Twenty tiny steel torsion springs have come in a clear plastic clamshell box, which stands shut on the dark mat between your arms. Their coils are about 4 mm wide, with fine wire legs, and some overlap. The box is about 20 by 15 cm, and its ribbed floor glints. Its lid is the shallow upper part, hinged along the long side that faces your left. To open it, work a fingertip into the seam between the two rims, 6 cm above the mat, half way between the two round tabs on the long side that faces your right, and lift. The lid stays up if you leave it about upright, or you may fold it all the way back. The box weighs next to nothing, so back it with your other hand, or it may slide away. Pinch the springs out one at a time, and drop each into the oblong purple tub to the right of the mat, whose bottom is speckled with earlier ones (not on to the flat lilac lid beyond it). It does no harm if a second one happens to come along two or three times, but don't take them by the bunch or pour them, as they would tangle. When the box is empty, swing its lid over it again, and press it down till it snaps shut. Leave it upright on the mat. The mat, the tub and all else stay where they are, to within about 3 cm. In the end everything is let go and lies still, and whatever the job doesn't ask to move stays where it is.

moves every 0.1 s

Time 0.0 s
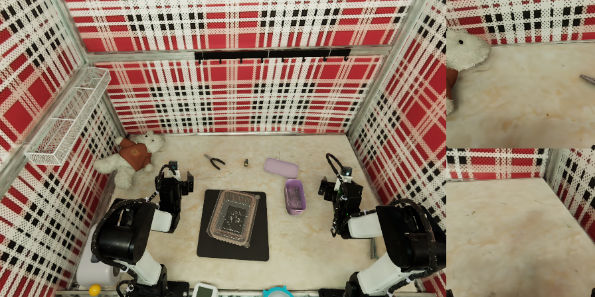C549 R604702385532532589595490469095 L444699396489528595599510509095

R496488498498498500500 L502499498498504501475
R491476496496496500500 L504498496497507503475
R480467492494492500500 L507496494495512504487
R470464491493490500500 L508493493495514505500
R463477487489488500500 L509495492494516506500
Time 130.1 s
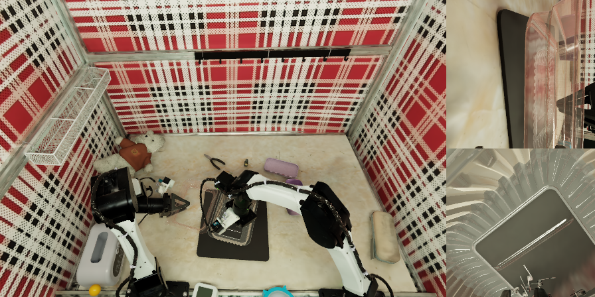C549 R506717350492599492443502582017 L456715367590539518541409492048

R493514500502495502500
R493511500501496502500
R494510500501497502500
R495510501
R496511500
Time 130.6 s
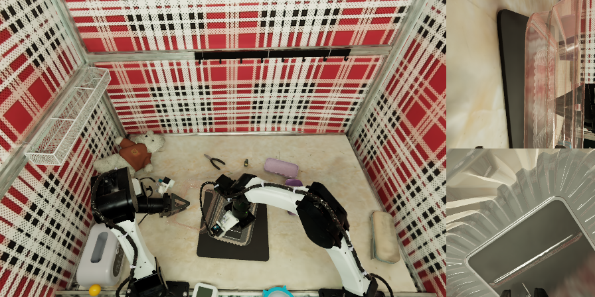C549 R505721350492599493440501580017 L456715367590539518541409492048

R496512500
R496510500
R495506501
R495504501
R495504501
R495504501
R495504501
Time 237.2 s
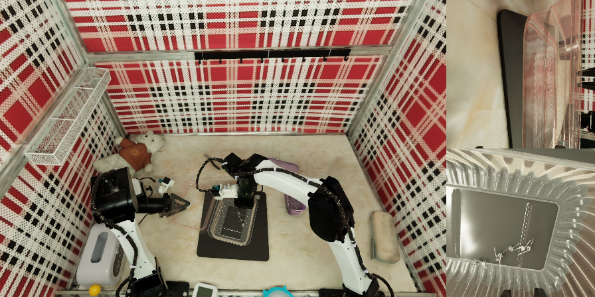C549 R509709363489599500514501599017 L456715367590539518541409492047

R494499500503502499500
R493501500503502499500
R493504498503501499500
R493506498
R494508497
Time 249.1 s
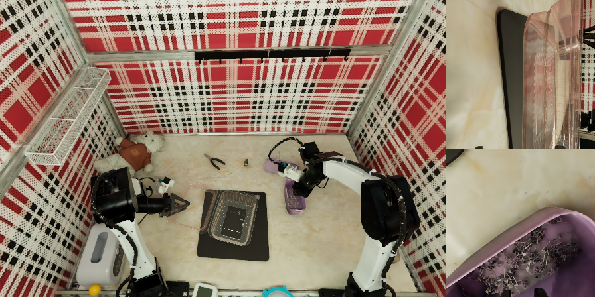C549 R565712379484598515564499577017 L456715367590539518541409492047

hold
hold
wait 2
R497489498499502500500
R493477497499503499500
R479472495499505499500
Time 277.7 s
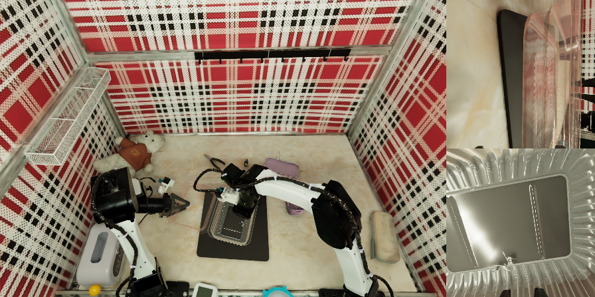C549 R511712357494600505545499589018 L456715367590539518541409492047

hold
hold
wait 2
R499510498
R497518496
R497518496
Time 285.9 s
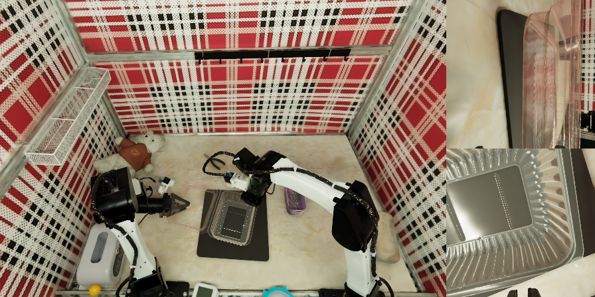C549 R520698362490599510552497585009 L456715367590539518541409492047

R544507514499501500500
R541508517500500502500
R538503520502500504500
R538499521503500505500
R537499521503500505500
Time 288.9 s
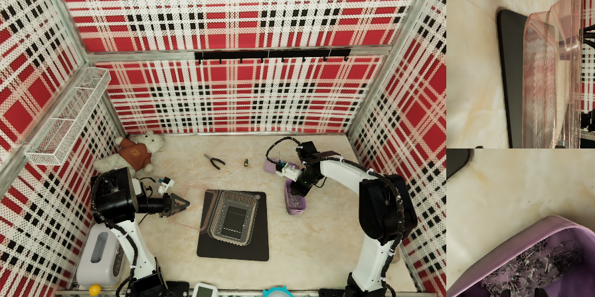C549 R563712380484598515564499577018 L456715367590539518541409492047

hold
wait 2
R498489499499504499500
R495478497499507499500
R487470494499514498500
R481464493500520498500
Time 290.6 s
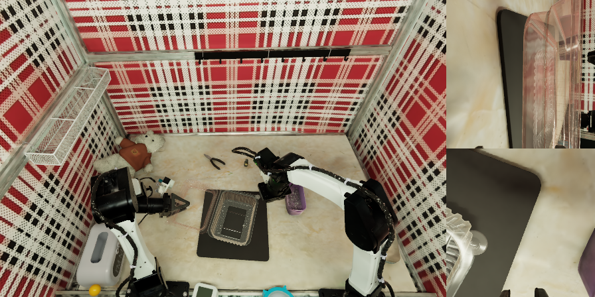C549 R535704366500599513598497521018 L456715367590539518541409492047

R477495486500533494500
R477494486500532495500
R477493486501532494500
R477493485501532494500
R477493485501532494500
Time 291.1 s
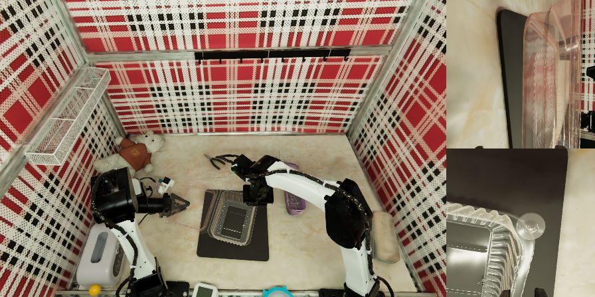C549 R521704361507599509599494488018 L456715367590539518541409492047

R479494484500532493500
R490494489501524494500
R494499489501520494500
R498503489501517494500
R494505491502514494500
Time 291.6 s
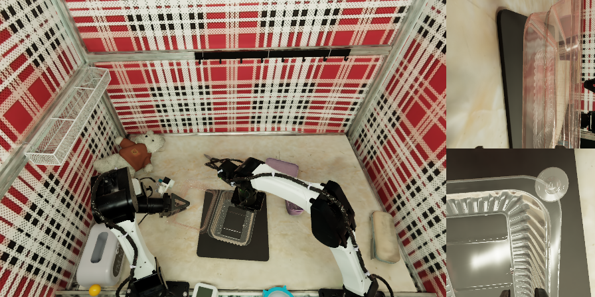C549 R514706357512599504593491464018 L456715367590539518541409492047

R494504492502511495500
R496503494503508496500
R499501497503505497500
R500502498503504497500
R500504498503503497500
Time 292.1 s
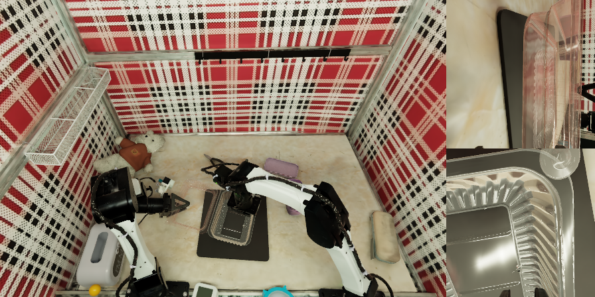C549 R512708355513599503590489458018 L456715367590539518541409492047

R499507497503502497500
R500509496503502496500
R500508496503502496500
R501505498503502496500
R502502499503501496500
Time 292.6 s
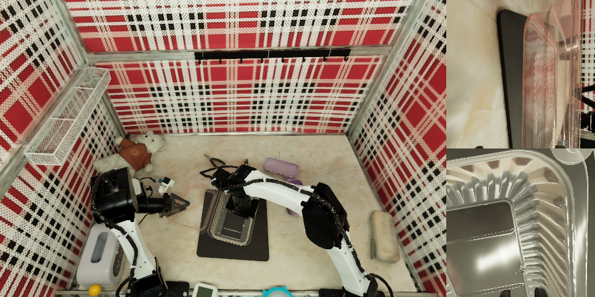C549 R511710353513599503590490457018 L456715367590539518541409492047

R503501500503501496500
R503501500502501496500
R504501500503501496500
R503500500502501497500
R503499500502501497500
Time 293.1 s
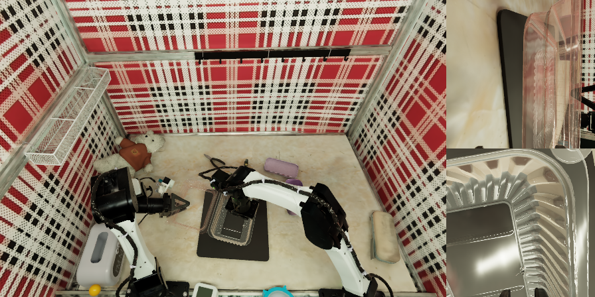C549 R511711353515599505589489456018 L456715367590539518541409492047

R503499500
R503499500
R502499500
hold
hold
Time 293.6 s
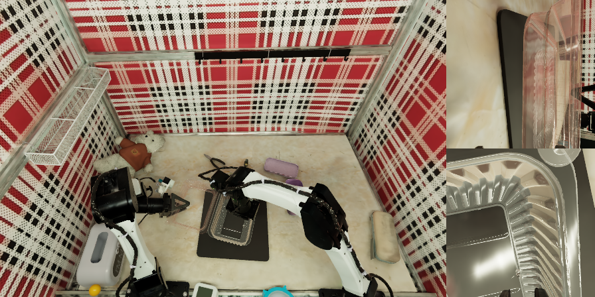C549 R512711353517598505589487456018 L456715367590539518541409492047

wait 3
R498509498
R498517496
R498517496
R499520495
R497519497
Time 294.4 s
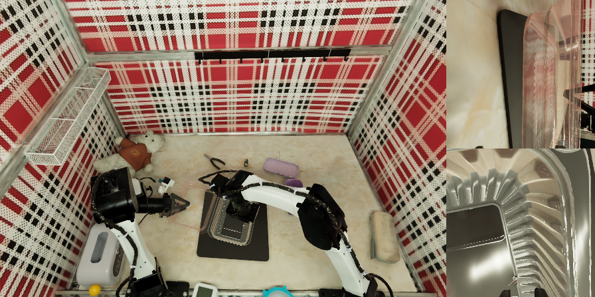C549 R512715352518598505589486456018 L456715367590539518541409492047

R497519497
R497517498
R497514498
R497513498
R498513498
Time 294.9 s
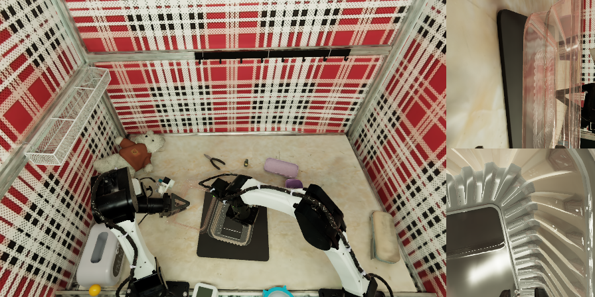C549 R511720352517598505589487456018 L456715367590539518541409492047

R498514498
R499514498
R499512499
R499509499
R499506498
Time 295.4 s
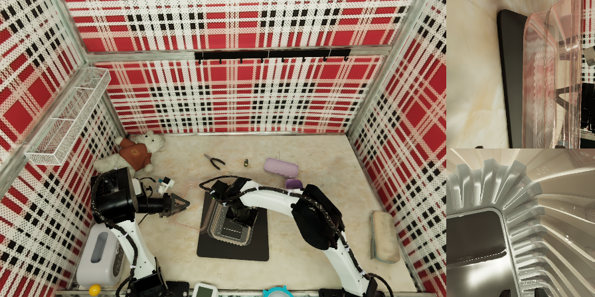C549 R511722352517598505589487456018 L456715367590539518541409492047

R500505498
R500505498
R500505498
R500503498
R500503498
R500503498
R500503498
R500503498
R500503498
R500503498
R500503498
R500503498
R500503498
R500503498499500501495
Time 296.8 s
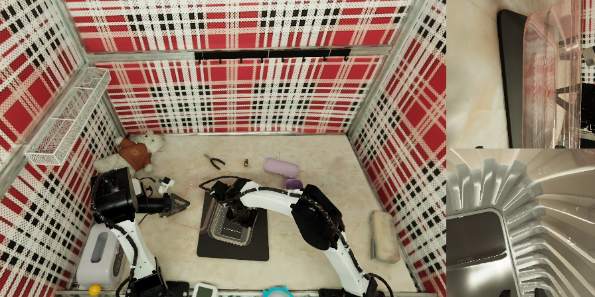C549 R511723352517598506589487456017 L456715367590539518541409492047

R500503498499500501495
R501503498499500501495
R501503498499500501495
R501503498499500501495
R501503498498500500495
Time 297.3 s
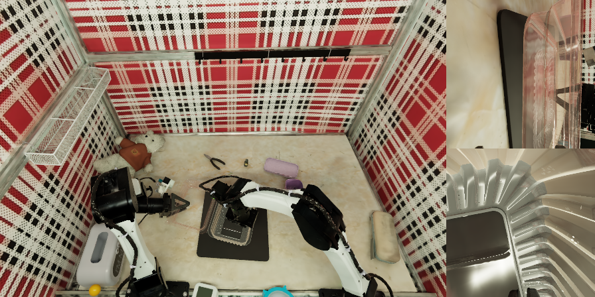C549 R511723352516598507589489456005 L456715367590539518541409492047

R501503497498500500495
R502502497
R502502497
R502502497
R502502497
R502494497
R503487498
R502476498
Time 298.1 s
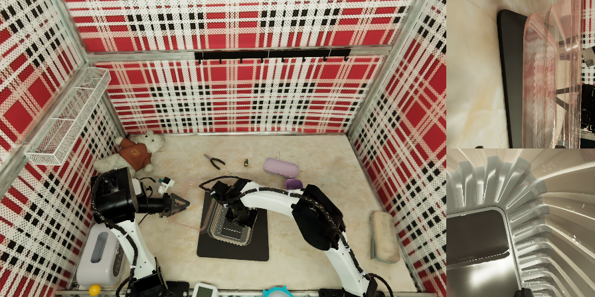C549 R511723351516599506589489456000 L456715367590539518541409492047

R501465499
R494458505
R488456510503499502500
R491465509503499502500
R496477506
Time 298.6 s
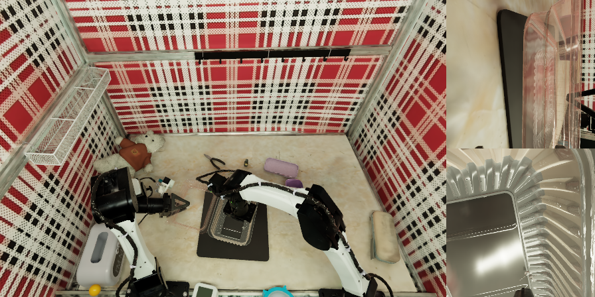C549 R509713351515599504589488456000 L456715367590539518541409492047

R501488502
R500490503
R498491505503500500500
R497491505503500501500
R496491506504500501500
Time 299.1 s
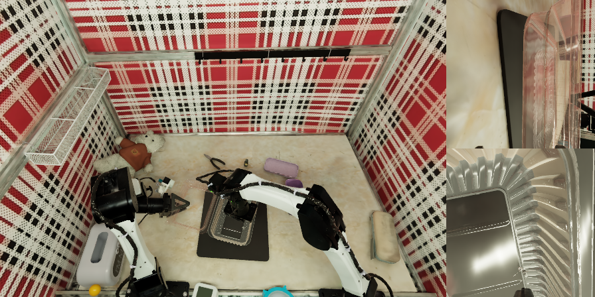C549 R510712351516599502589486456000 L456715367590539518541409492047

R497493505503499501500
R498495504
R500497502
R500498502
R500498501
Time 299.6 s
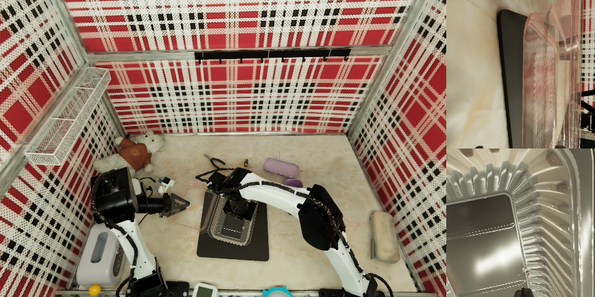C549 R509711352516599504589487456000 L456715367590539518541409492047

R499498500
R499498500
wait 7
R501489501500498500517
R502481501500496500517
R506478502500489500512
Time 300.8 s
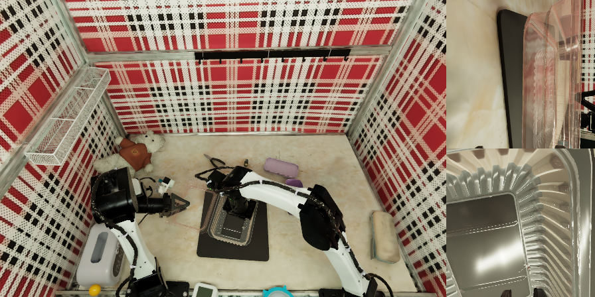C549 R509709352516599505590488459017 L456715367590539518541409492047

R511481502500483500500
R512490499500480500500
R512498498501480500500
R505517495501486500500
R498528495501492501500
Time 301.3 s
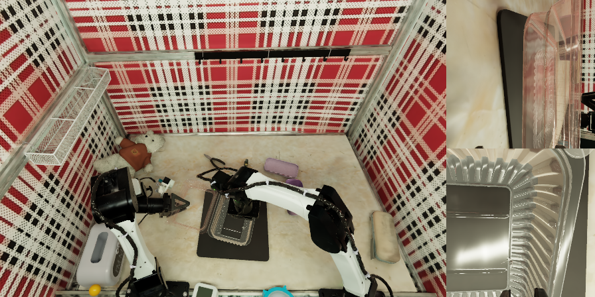C549 R512706350516599507596486478017 L456715367590539518541409492047

R495526497501496502500
R493524498502498502500
R493524499
R496526498
R497526498
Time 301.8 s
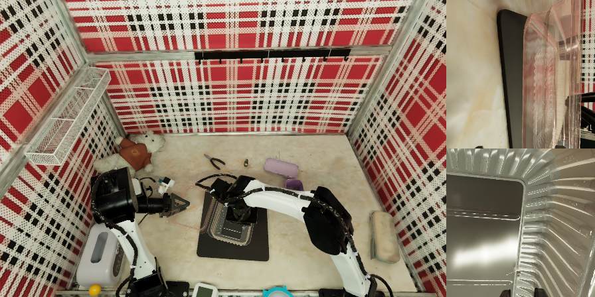C549 R510714349514599509598488482017 L456715367590539518541409492047

R499525498
R500524499
R502525499
R503525499
R503525499
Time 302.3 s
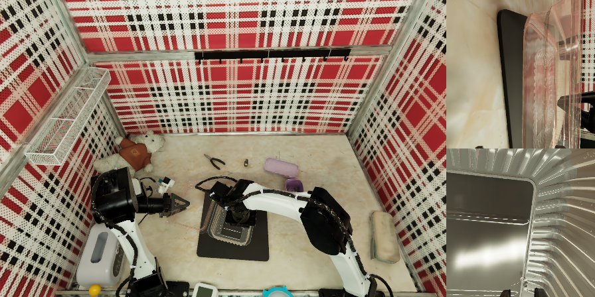C549 R509718349512599510598490482017 L456715367590539518541409492047

R503525498
R503522498
R504519498
R504516498
R505516498498502498500
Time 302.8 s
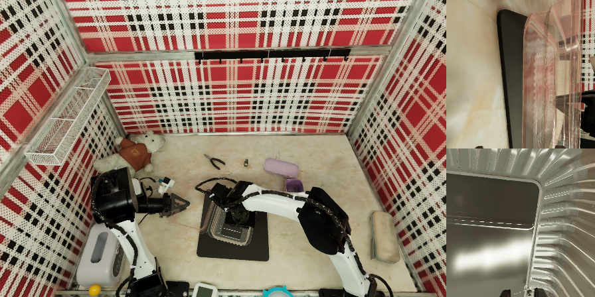C549 R509720349512599511598490482017 L456715367590539518541409492047

R505516498498502498500
R505516497498502498500
R505514498498502498500
R503508499
R500503500
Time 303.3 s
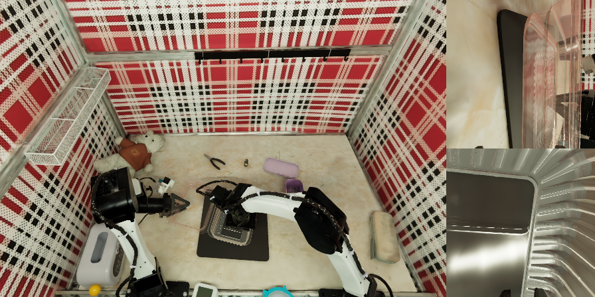C549 R510723348514599509598488482018 L456715367590539518541409492047

R500503500
R500502500
R500502500
R500502499
R500502499
R500502499
R500502499
R500502499
R500502499
R500502499500500500495
R500502499500499500495
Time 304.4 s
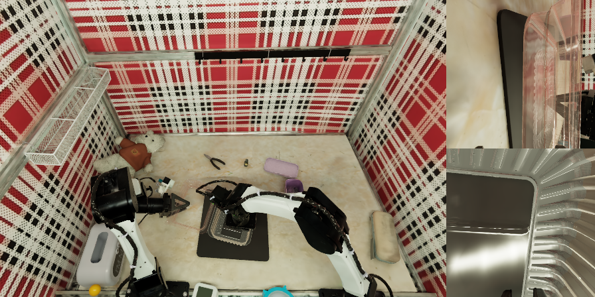C549 R510723348514599509597488481015 L456715367590539518541409492047

R500502499500500500495
R501502499500500499495
R502502499499500499495
R502502499499500499495
R502502499499499499495
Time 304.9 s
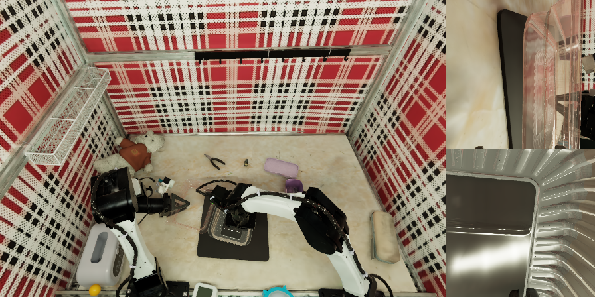C549 R510723349513599510597489480006 L456715367590539518541409492047

R502502498499499499495
R502503498
R502505497
R502505497
R502504497
R503497498499500499509
R503490498
R502478498
R502466498
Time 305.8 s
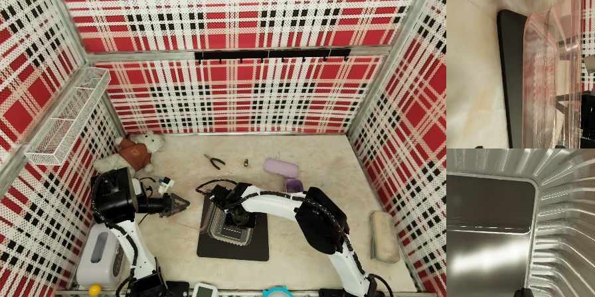C549 R510722348514599509597488481000 L456715367590539518541409492047

R498460501
R493455507
R495464507
R500474503
R505482500
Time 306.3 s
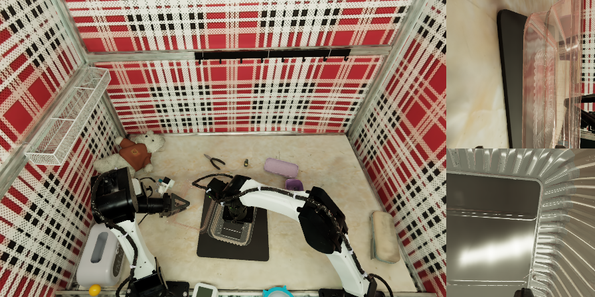C549 R507714349514599508597488481000 L456715367590539518541409492047

R503483501
R501482502
R500481503
R499483504
R499485503
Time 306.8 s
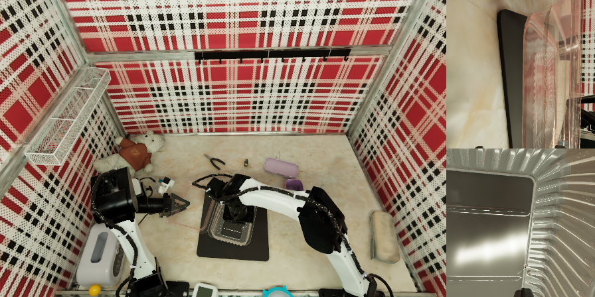C549 R508713349515599507597487481000 L456715367590539518541409492047

R500488503
R500490503
R499491503
R499491503
R499493502
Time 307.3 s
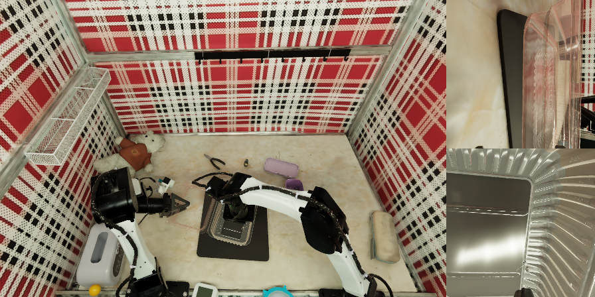C549 R508711349515599508597487481000 L456715367590539518541409492047

R499497501
hold
R500503500
R500503500
R500503500
R499502500
R500503500
R499502500
R500502500
R500502500
R500502500
R500502500499495500518
R501501500499491500518
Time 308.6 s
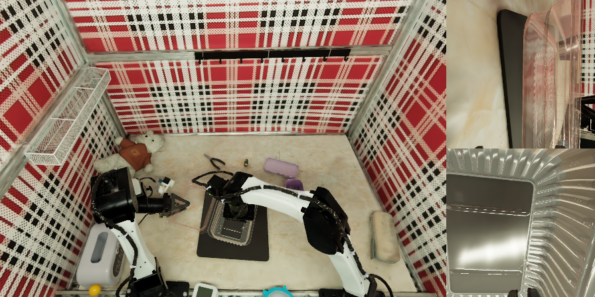C549 R508710350513599510598488483013 L456715367590539518541409492047

R501500500498484500510
R503499500498479500500
R504496500498475500500
R503494501497473501500
R501491501497472502500
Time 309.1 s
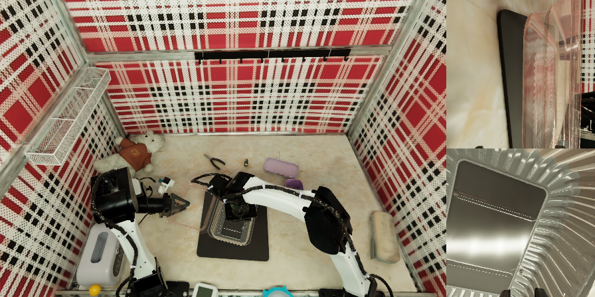C549 R509710351512599511599487509018 L456715367590539518541409492047

R501492500497472503500
R502493499497471502500
R501494498497471502500
R500493499497471503500
R500494498496471503500
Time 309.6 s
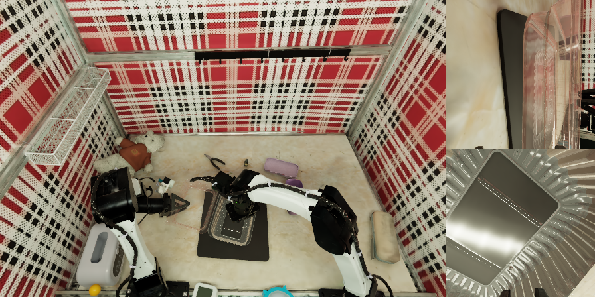C549 R510708352507599511590488542018 L456715367590539518541409492047

R500494498496470503500
R500493498496470503500
R500494497496470503500
R500493497496470503500
R500493497496470503500
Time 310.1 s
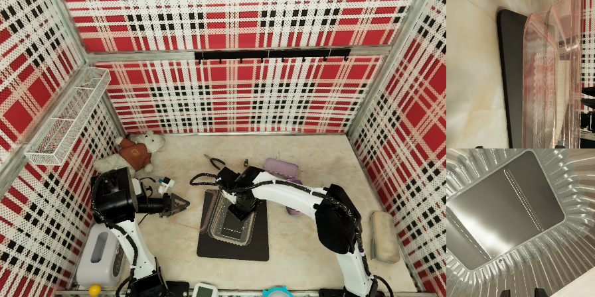C549 R512707353503599510570491571018 L456715367590539518541409492047

R500493497496470503500
R500493496496471503500
R500493496496471503500
R500492496496470503500
R500491496496470503500
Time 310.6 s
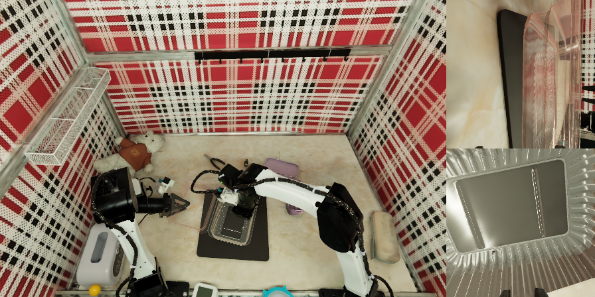C549 R513706354500600507542494591018 L456715367590539518541409492047

R498495494496472503500
R496500492496474504500
R494504491496481504500
R494507490497488504500
R495508490497494503500
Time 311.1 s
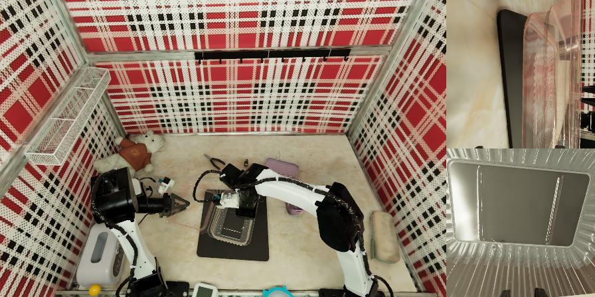C549 R513708354498600505519496598018 L456715367590539518541409492047

R495508490497496503500
R493507492497498503500
R493508491497498503500
R493508490497498503500
R495508489496498502500
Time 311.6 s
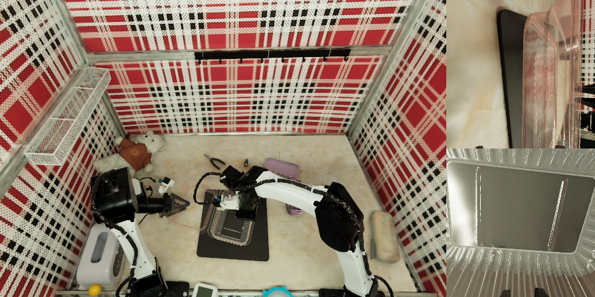C549 R512710354497600505518495598018 L456715367590539518541409492047

R495506489496498502500
R495504490497498502500
R495504490496499502500
R496504490496499502500
R496503491496499502500
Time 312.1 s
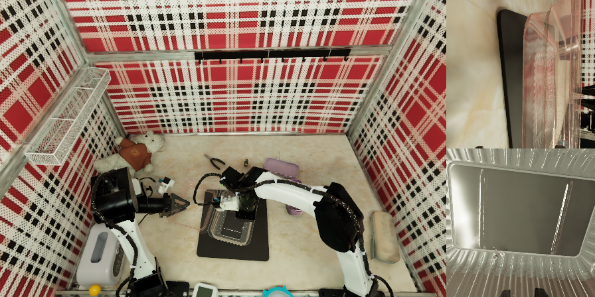C549 R512710353496600505517496598018 L456715367590539518541409492047

R497503492497499501500
R497501494
R498501497
hold
hold
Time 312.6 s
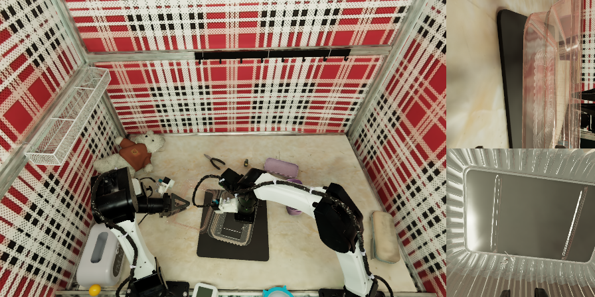C549 R511711351495600502516498599018 L456715367590539518541409492047

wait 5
R500510498
R498519495
R498518495
R496519496
R494519498
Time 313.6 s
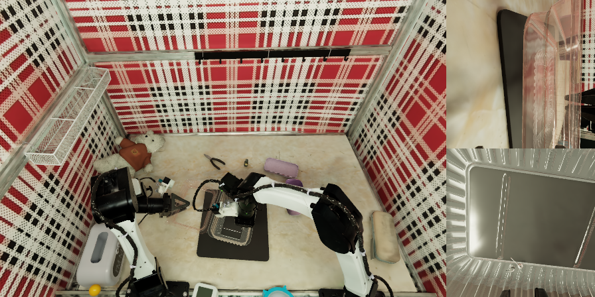C549 R511715350495600502515499599018 L456715367590539518541409492047

R495521498
R496521497
R497517498
R498516499
R498515499
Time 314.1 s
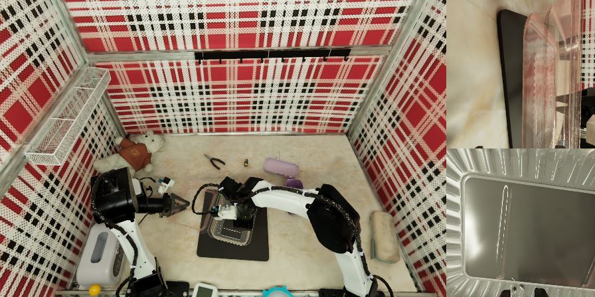C549 R509719349494600503515498599018 L456715367590539518541409492047

R499517499
R500518498
R500515498
R500512499
R499509499
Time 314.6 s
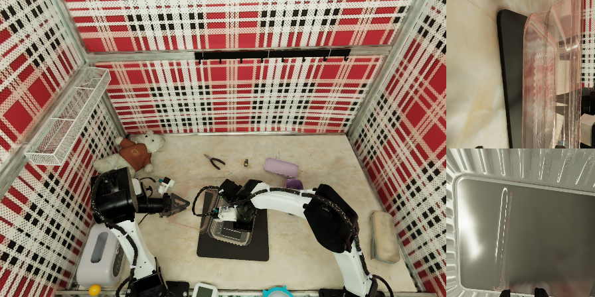C549 R509722349494600503515498599018 L456715367590539518541409492047

R500508499
R500508498
R501508498
R501507498
R501505499
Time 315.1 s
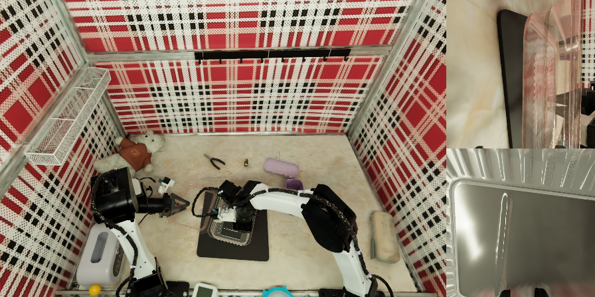C549 R509723349495600503516498599018 L456715367590539518541409492047

R501503500
R501503500
R501502500
R501502500
R501502500
R501502500
R501502500
R501502500
R501502500
R501502500
R501502500500499500495
R501502500500499500495
R501502500500499500495
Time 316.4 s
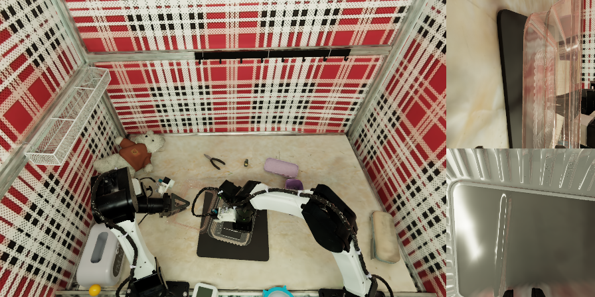C549 R509723349495600503516498599014 L456715367590539518541409492047

R502502499499500499495
R502502499499500499495
R502502499499500499495
R501502500500499500495
R501502500
